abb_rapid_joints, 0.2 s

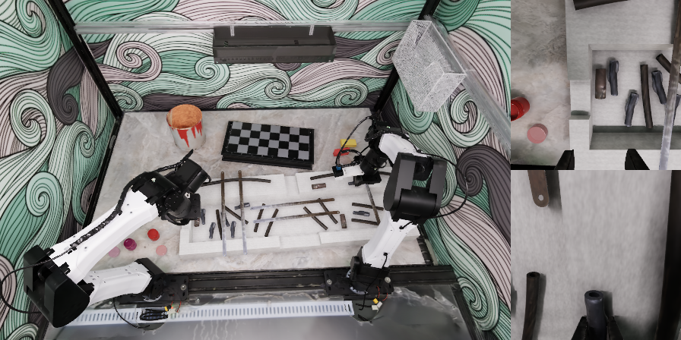R joints -13 106 74 -59 -5 -106, 322 -363 66, 1 8 -100, 100 5 1, 12. L joints -38 65 55 -69 -11 -40, 183 198 156, 28 1 -96, 5 -100 0, 36. Camera -180 21 918, 55 -3 -83, -4 -100 1
T_ROB_R: MoveAbsJ [-12.9,105.6,73.8,-59.4,-4.7,-105.6], vmax, fine, tool0;
T_ROB_R: g_MoveTo 11.8;
T_ROB_L: MoveAbsJ [-38.1,64.7,55.5,-68.8,-10.8,-40.3], vmax, fine, tool0;
T_ROB_L: g_MoveTo 35.7;

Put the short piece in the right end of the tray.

T_ROB_R: MoveAbsJ [-12.3,104.3,76.6,-65.5,-4.8,-104.9], vmax, fine, tool0;
T_ROB_R: g_MoveTo 0.0;
